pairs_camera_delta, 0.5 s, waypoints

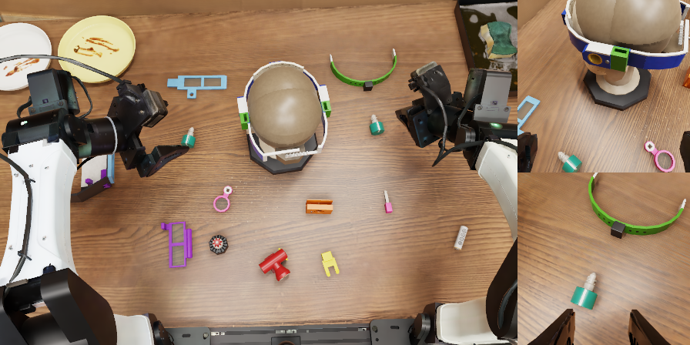R 291 -120 843, -32 -32 89, 87 -47 14, 34. L -150 -76 736, 77 -19 61, 44 85 -29, 89. Camera 888, -3 -33 -94

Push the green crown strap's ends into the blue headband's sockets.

R: position x=-31 y=-46 z=+88 rotation rx=+1.2 ry=+6.6 rz=+20.3 grip=+7 | L: position x=-51 y=+51 z=-18 rotation rx=-2.9 ry=-7.7 rz=-17.0 grip=-1
